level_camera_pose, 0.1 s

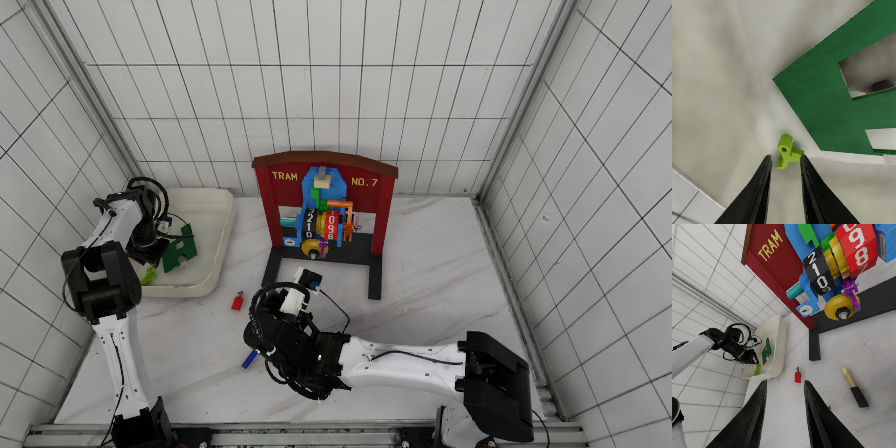R -126 649 363, -32 30 90, 75 66 5, 36. L -528 834 558, -25 97 -5, 96 24 -17, 29. Camera 880, 0 76 64, 100 0 0
R468662341468530590575566505036 L368709390475597495596524483029

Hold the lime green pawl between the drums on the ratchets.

R469662341468530590575566505036 L368711389475597495596523483030
